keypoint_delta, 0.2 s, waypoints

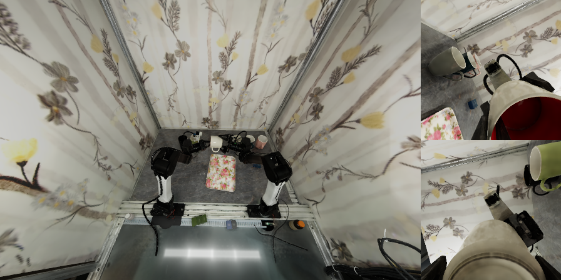R 75 652 547, -94 -5 34, -12 98 -17, 92. L 19 684 560, 93 -7 36, 9 -91 -40, 7. Camera 877, 1 76 65, 100 -2 0

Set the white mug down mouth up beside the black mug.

R525503495491504490503515497 L471496500501522502500510495
